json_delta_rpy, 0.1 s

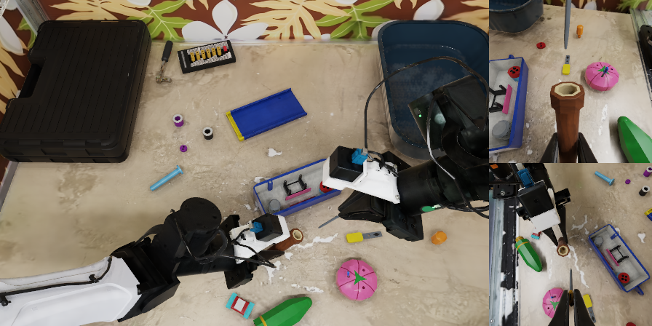R 212 -100 201, 2 62 -78, 99 -12 -7, 5. L 191 1 81, 23 -83 -50, -96 -26 0, 18. Camera 18 24 703, 47 5 -88, 3 -100 -4

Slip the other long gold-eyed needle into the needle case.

{"right": {"position": {"x": 1.4, "y": 4.3, "z": -0.6}, "rotation": {"roll": 0.4, "pitch": 0.2, "yaw": 1.2}, "grip": 0.00}, "left": {"grip": 0.05}}
